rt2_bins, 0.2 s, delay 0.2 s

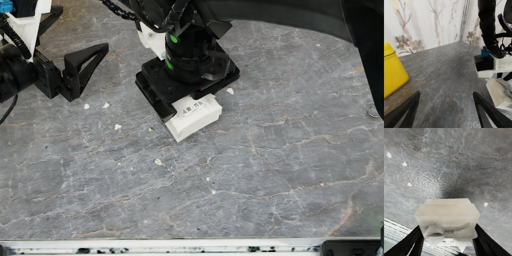R 223 -33 61, -5 7 -100, 54 -83 -8, 72. L 312 118 103, 70 -68 -23, -69 -72 4, 95. Camera -113 -55 692, 42 2 -91, 0 -100 -2

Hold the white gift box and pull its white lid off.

0 130 123 133 148 137 113 70 112 115 127 127 128 103 0
